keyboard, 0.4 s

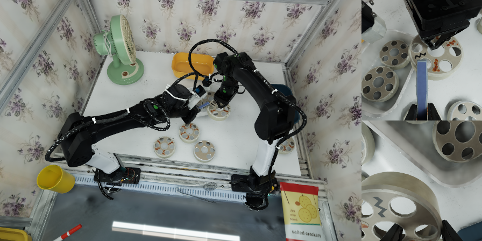R 193 740 505, 1 100 -1, 60 1 80, 40. L 71 697 445, 66 62 43, 54 0 -84, 10. Camera 894, 0 87 49, 100 0 0

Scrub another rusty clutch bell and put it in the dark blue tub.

R> d2 s3 e6 x40 L> d2 r1 s20 e3 x10
